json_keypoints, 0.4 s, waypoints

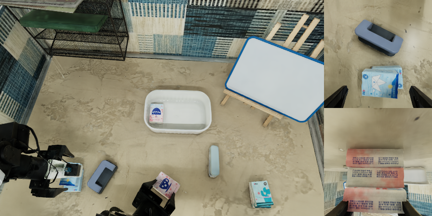R 190 1 70, 68 -39 -62, 52 86 2, 63. L 214 303 98, 7 -37 -93, -100 -2 -7, 91. Camera 145 -3 762, 42 4 -91, 8 -100 -1
{"right": {"points": [108.4, 48.3, 145.4, 168.2, -34.1, 69.5, 211.0, 36.9, 71.4]}, "left": {"points": [206.2, 347.9, 208.8, 159.0, 302.3, 94.0, 269.8, 304.6, 101.2]}}

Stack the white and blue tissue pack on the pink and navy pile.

{"right": {"points": [108.4, 48.3, 145.3, 160.7, -46.6, 69.1, 218.5, 49.3, 71.7]}, "left": {"points": [206.2, 347.9, 208.8, 158.7, 302.3, 94.0, 270.0, 304.7, 101.2]}}
